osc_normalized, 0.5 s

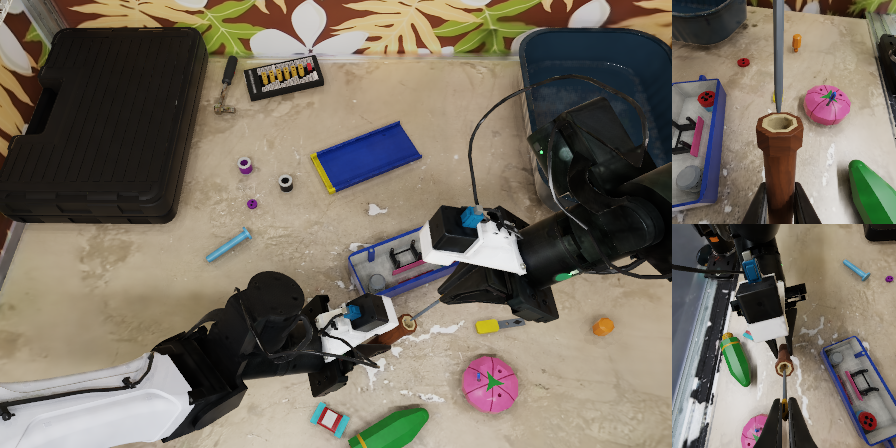R 210 -73 197, -11 68 -73, 99 6 -10, 5. L 191 1 81, 23 -83 -50, -96 -26 0, 18. Camera 18 24 703, 47 5 -88, 3 -100 -4

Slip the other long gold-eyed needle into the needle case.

[-0.014, 0.003, -0.024, 0.000, 0.000, 0.000, 1.00, 0.000, 0.000, 0.000, 0.000, 0.000, 0.000, 0.90]
